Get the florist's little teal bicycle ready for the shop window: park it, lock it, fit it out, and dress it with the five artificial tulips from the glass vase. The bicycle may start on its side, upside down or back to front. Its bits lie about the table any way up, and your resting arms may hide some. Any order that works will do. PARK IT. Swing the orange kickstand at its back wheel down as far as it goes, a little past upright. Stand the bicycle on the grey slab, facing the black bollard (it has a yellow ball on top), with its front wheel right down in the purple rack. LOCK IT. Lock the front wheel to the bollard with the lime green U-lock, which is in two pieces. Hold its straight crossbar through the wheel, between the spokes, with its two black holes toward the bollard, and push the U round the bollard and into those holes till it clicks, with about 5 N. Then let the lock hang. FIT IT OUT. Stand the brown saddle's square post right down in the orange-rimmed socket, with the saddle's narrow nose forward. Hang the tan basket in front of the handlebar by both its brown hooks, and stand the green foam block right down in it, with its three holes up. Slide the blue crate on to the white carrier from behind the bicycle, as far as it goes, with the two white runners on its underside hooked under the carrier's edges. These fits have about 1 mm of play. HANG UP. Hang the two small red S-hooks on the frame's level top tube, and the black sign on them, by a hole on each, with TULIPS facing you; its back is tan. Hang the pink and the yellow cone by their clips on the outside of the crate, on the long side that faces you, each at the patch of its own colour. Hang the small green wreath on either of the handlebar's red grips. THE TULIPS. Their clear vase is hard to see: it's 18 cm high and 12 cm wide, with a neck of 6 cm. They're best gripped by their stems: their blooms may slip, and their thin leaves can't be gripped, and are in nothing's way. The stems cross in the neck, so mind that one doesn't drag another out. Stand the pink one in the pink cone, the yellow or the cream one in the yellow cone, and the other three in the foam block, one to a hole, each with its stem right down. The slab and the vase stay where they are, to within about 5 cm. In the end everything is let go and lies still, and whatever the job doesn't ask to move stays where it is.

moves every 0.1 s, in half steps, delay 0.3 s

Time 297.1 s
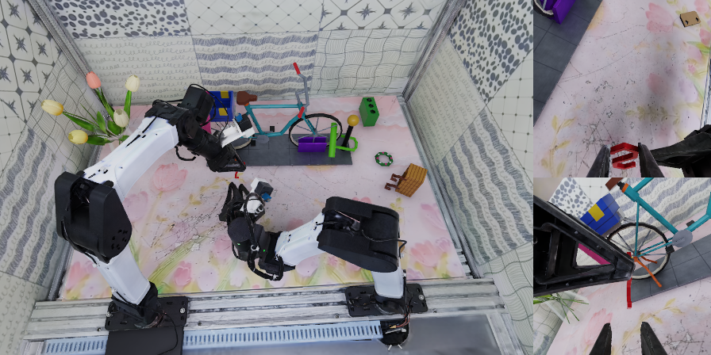C559 R480675350477509597577562513020 L484669359564577502537471412021

R501504522
R501504524
R501504524
R501504524
R501506520
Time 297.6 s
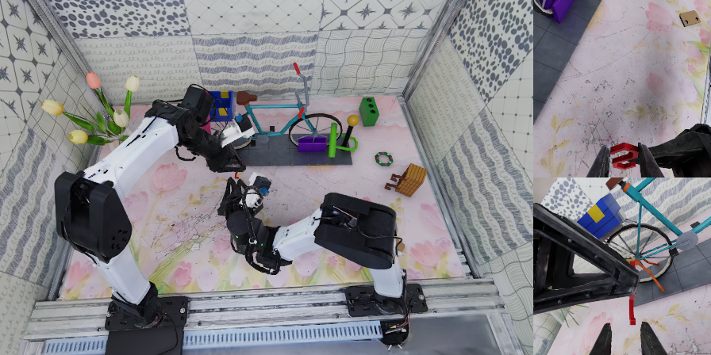C559 R479675354477508597577562513020 L484669359564577502537471412021

R501506516
R503506512
R503504510
R503504510
R505504510
